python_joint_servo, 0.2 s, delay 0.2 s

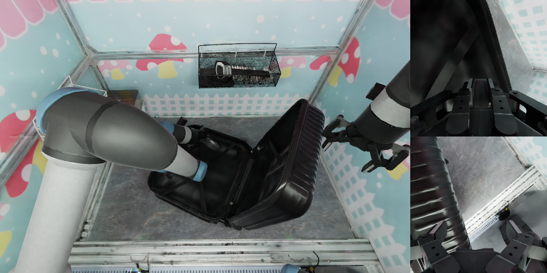R joints -204 -117 115 -89 -90 18, 330 -297 479, 2 0 -100, -67 -74 -1, 85. L joints -205 -39 105 -197 -110 -68, 669 39 128, 41 -57 -71, 40 -59 70, 19. Camera 82 46 880, 63 -1 -78, -2 -100 -1
right.servo_j([-3.554, -2.040, 2.005, -1.549, -1.564, 0.318])
right.gripper.move(0.085)
left.servo_j([-3.580, -0.676, 1.828, -3.434, -1.927, -1.180])
left.gripper.move(0.019)

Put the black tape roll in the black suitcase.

left.servo_j([-3.579, -0.575, 1.804, -3.515, -1.935, -1.185])
left.gripper.move(0.000)
